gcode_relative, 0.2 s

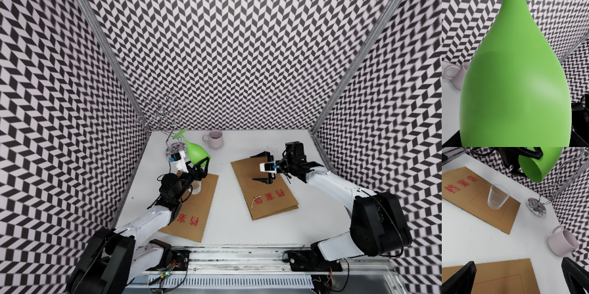R 331 -78 180, 14 93 -33, 86 5 51, 93. L 350 159 218, 86 -51 2, -41 -67 62, 81. Camera -42 66 798, 63 1 -78, 0 -100 -1

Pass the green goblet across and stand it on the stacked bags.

T1 G91 G1 X12.9 Y-0.1 Z8.1 A3.2 B-14.5 C2.5 S93.8
T2 G91 G1 X-0.1 Y-30.7 Z-0.6 A-7.6 B7.2 C-8.9 S69.7
